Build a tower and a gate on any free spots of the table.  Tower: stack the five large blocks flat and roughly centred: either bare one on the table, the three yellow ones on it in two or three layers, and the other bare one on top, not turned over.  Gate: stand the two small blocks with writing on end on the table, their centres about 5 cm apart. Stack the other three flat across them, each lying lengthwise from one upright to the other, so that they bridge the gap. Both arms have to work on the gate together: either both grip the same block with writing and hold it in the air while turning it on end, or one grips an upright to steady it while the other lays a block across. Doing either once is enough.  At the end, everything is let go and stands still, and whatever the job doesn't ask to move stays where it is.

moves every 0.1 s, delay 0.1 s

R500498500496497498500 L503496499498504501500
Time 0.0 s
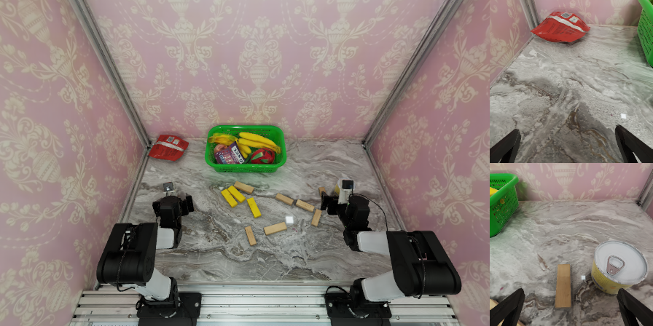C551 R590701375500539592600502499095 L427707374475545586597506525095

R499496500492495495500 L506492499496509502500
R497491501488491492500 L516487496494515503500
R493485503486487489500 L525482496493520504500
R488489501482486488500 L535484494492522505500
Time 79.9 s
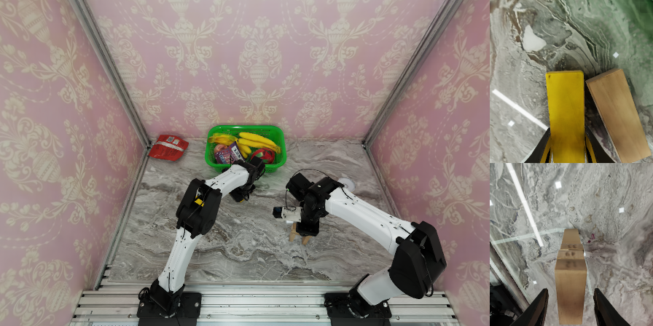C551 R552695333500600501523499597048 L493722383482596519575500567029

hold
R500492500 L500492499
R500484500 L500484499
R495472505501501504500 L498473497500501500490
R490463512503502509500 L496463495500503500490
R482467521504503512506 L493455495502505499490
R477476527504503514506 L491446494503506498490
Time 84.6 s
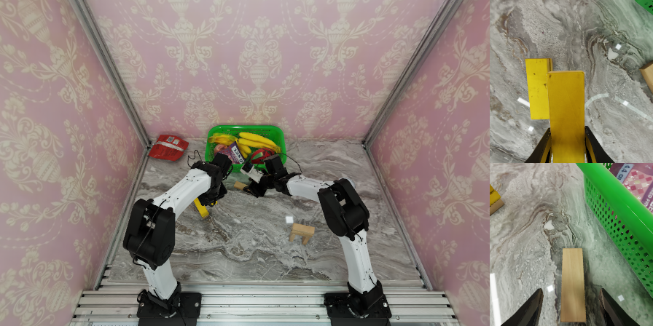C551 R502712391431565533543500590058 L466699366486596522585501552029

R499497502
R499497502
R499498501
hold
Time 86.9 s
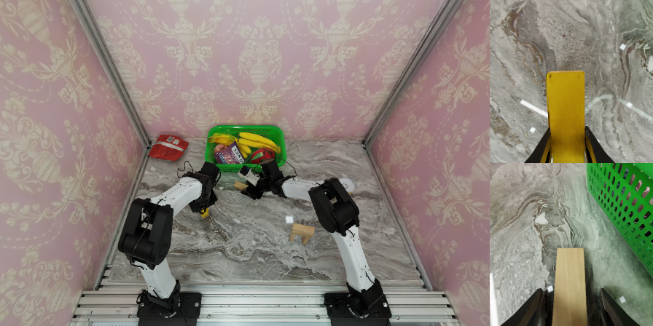C551 R499721394431565532542501591058 L456711365485596521585502552029

R497498501 L498497496
R498499501 L499498499
R500499502501500500460 L500500499500501500526
R501500501500500499460 L500501499499501500526
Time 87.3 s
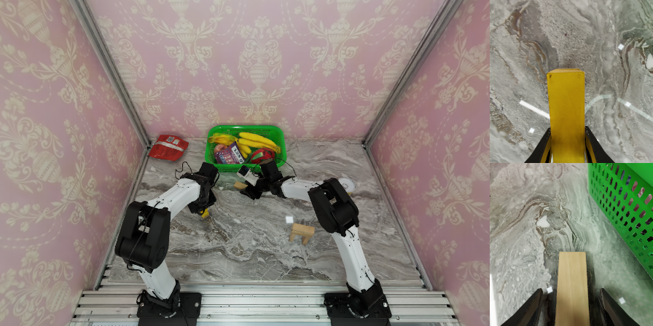C551 R498720393430564532542500591050 L456710364486596522586501552030

R501500501500500499460 L500501499499500500523
R502501500500500499472
R502503499499500499472
R502503499499500499472
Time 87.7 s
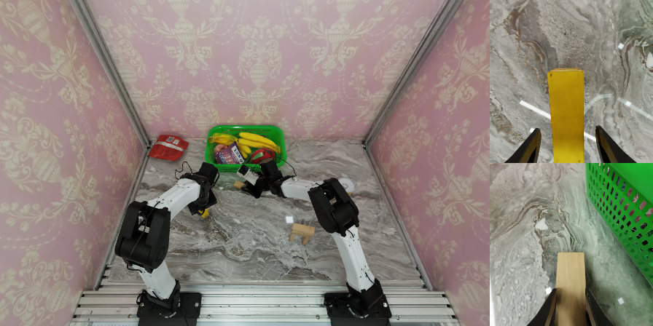C551 R498720394431564533543499590029 L456710364486596522586501551054

R502503498
R503494498 L500492499
R503486498 L500484499
R499473496500505500490 L495475501502502500500
R494460493500510501490 L490467503504504501500
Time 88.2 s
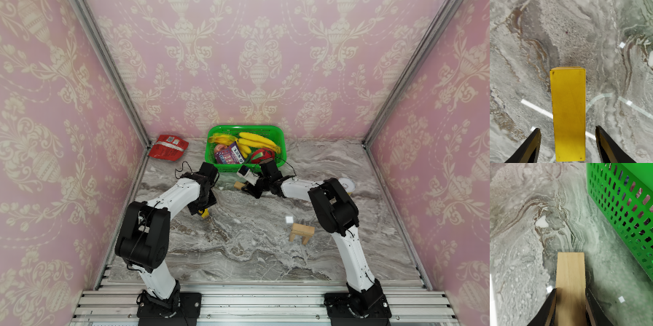C551 R499720394431565533543500590029 L456709364486597521586502551054

R485451488500515501490 L480468504505506501500
R476444484502517502490 L473472505504508502500
R475448484502518503490 L471478505504509502500
R476455485501520503490 L470482505503510503500
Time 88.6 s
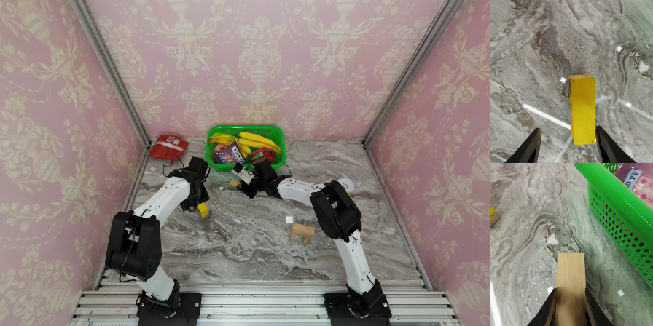C551 R492711390436566539552499585029 L449700364486596526587500549054

R478459487500521502490 L470484506504511502500
R476457489501522503490 L469487506504511502500
R483457495502517504490 L479491505503509502500
R482458494503518504490 L480493506503510502500
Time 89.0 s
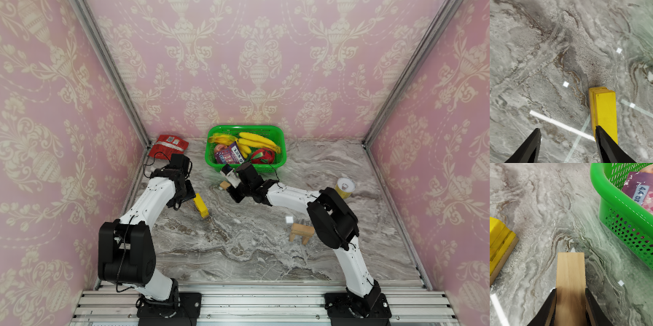C551 R482705383443567547564500577029 L437696365485595529590500544054

R481461492502519504490 L478494507504511502500
R476460490502521504490 L470492508505510502500
R480468491502516504490 L477493507505508501500
R483485490500515502490 L482493508505509501500
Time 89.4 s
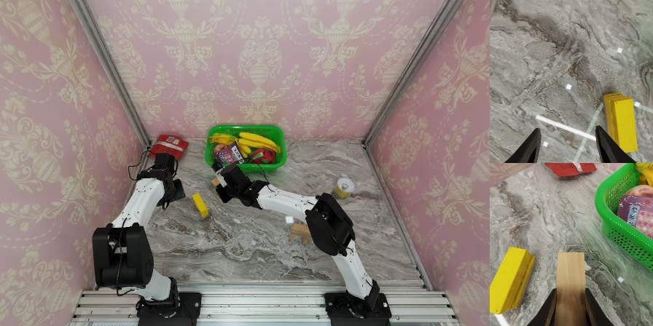C551 R473695379448564557574500567029 L428694366485594531592501539054

R490504493498515499490 L485495508505510501500
R491510494498515498490 L484495508505509501500
R493507495499514499490 L485494508505508502500
R494500494500511500490 L491495508505507501500
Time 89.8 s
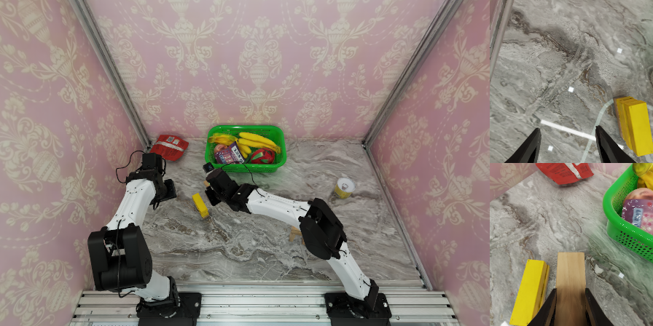C551 R467694376455565561581500559029 L422693366486593534594501534054

R495497497501508501490 L494495508505507501500
R497498500501506501490 L494495508505506501500
R497501501501505501490 L494496507505506501500
R496503500501504501490 L494496507505505501500
